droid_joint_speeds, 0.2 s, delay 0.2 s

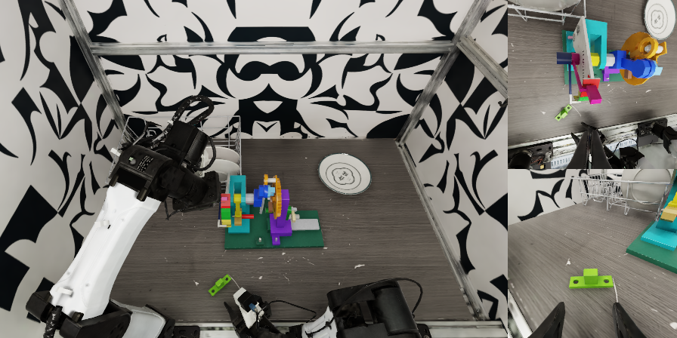R joints 96 117 38 56 52 21, 89 112 56, 72 64 -25, 65 -75 -3, 45. L joints -26 80 105 -87 7 -32, 238 156 325, 32 -33 -89, 1 -94 35, 0. Camera -125 73 887, 63 -2 -78, -1 -100 1

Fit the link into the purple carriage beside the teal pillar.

[-0.14, 0.13, 0.16, 0.04, -0.13, -0.11, 0.49, 0.02, 0.07, 0.00, 0.01, 0.01, 0.03, 1.00]
